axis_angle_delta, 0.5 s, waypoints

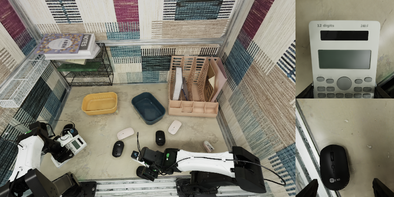R 88 -61 77, 17 36 -92, 92 -39 2, 77. L 170 360 108, 16 -17 -97, -69 -72 1, 78. Camera -115 -65 875, 63 -1 -78, -3 -100 -1

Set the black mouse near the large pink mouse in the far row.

right position: -1.6 1.0 0.5; rotation: 0.41 -0.03 0.91 6.9; gripper: 7.8
left position: 0.0 0.0 0.0; rotation: -0.99 -0.13 -0.05 0.1; gripper: 3.7
